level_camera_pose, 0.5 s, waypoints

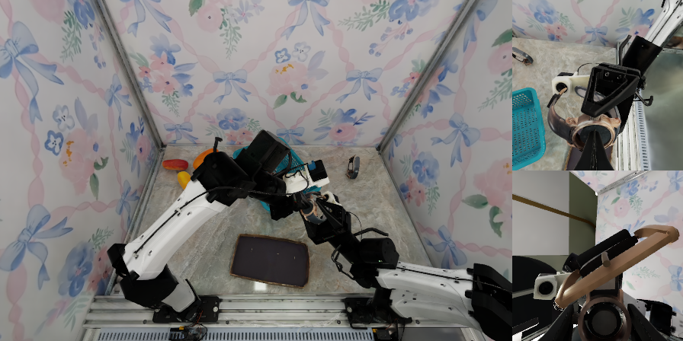R 147 492 290, -70 -59 39, -64 77 2, 50. L 127 475 286, 78 62 4, 8 -4 -100, 0. Camera 871, 2 77 63, 100 -2 0
R537623323430441539436577502050 L532619322578562504508496400000

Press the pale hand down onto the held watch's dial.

R537623323430441540437577502045 L533620322578563504508496400000
